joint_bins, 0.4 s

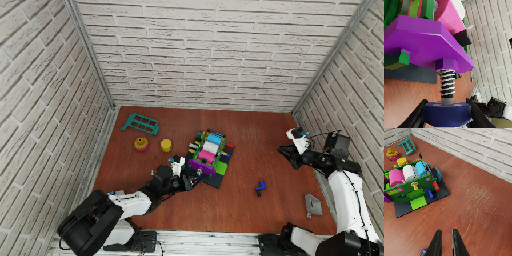R joints -20 65 59 -45 -47 -43, 305 -284 251, 64 54 -54, 64 -76 0, 15. L joints -35 75 14 37 26 -54, 226 54 112, 42 -84 -36, -23 -48 85, 48. Camera -111 93 905, 61 -2 -79, 2 -100 4

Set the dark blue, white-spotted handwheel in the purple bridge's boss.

128 128 128 128 128 128 40 123 123 138 104 116 143 97
